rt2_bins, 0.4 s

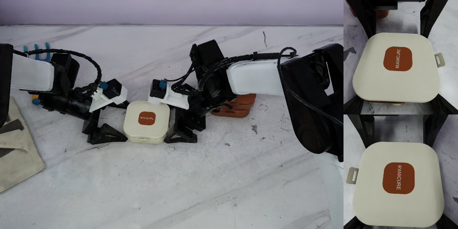R 382 12 14, 1 66 -75, 100 -3 -2, 94. L 384 123 13, -2 -85 -53, -100 2 1, 93. Camera -119 -3 724, 59 1 -80, 1 -100 -1

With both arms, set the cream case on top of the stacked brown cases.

0 128 130 154 133 124 130 3 130 127 147 125 125 128 3
